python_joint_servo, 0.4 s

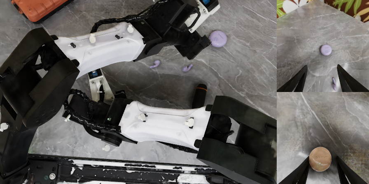R joints 72 119 74 -24 24 46, 197 102 15, 49 19 -85, 38 -93 1, 62. L joints -47 124 87 -5 9 1, 379 -130 79, 39 -63 -67, -80 -59 9, 75. Camera -6 5 803, 29 2 -96, 6 -100 0
right.servo_j([1.255, 2.083, 1.299, -0.424, 0.421, 0.795])
right.gripper.move(0.062)
left.servo_j([-0.817, 2.167, 1.513, -0.095, 0.150, 0.014])
left.gripper.move(0.075)

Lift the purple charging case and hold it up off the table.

right.servo_j([1.266, 1.982, 1.299, -0.480, 0.439, 0.786])
left.servo_j([-0.826, 2.179, 1.566, -0.160, 0.126, 0.002])
left.gripper.move(0.076)
